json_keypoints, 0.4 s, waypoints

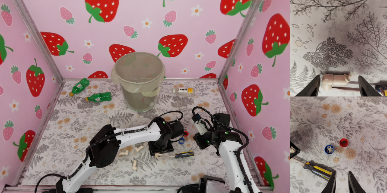R 232 -294 107, 47 25 -84, 47 -88 0, 23. L 195 -114 23, 1 -1 -100, 18 -98 1, 65. Camera -146 -43 875, 64 0 -76, -1 -100 -1
{"right": {"points": [175.0, -324.7, 208.8, 221.5, -275.4, 107.4, 241.9, -313.5, 107.4]}, "left": {"points": [194.6, -112.8, 143.4, 203.2, -155.5, 23.8, 187.4, -71.6, 23.1]}}

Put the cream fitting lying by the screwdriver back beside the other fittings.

{"right": {"points": [172.7, -323.2, 214.2, 219.0, -271.8, 113.9, 240.1, -308.1, 113.8]}, "left": {"points": [192.6, -112.3, 136.6, 199.7, -154.3, 16.4, 182.9, -69.6, 16.8]}}
